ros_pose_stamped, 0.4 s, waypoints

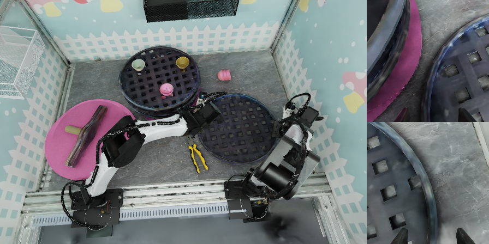R 234 -474 47, 47 -14 -87, -28 -96 1, 52. L 330 -137 48, 66 -18 -73, -27 -96 -1, 50. Camera -139 -50 899, 46 -1 -89, -6 -100 -2
right_pose: {position: {x: 0.2339, y: -0.4744, z: 0.0468}, orientation: {x: 0.957, y: -0.136, z: 0.253, w: 0.039}}
right_gripper: {position: 0.0517}
left_pose: {position: {x: 0.3304, y: -0.1368, z: 0.0483}, orientation: {x: 0.922, y: -0.131, z: 0.362, w: 0.045}}
left_gripper: {position: 0.0502}

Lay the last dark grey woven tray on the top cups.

right_pose: {position: {x: 0.2360, y: -0.4726, z: 0.0228}, orientation: {x: 0.959, y: -0.131, z: 0.249, w: 0.031}}
right_gripper: {position: 0.0513}
left_pose: {position: {x: 0.3247, y: -0.1324, z: 0.0203}, orientation: {x: 0.931, y: -0.127, z: 0.338, w: 0.041}}
left_gripper: {position: 0.0498}
